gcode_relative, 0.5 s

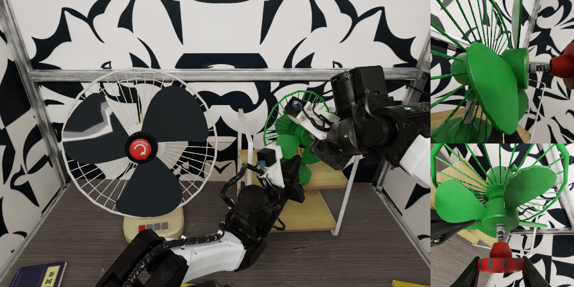R 459 -233 365, 82 -10 -56, 41 -59 70, 49. L 505 -190 284, 71 -56 41, -68 -68 25, 0. Camera -52 6 671, 85 0 -52, 0 -100 0

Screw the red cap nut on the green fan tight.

T1 G91 G1 X9.3 Y3.6 Z-2.8 A0.0 B0.0 C0.0 S36.3
